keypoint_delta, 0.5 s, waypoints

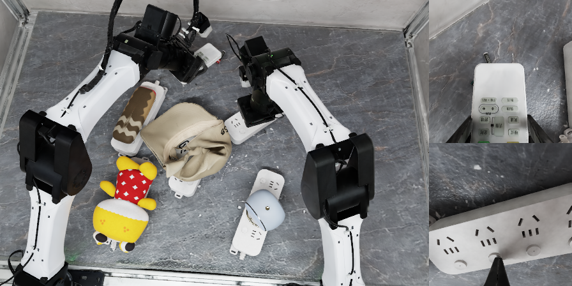R 111 791 353, 0 100 0, 95 0 32, 0. L -47 741 490, 51 77 38, 66 -7 -75, 54. Camera 841, 0 94 34, 100 0 0

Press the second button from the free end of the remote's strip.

R535465516494498524495499520 L500500500496500504504500496
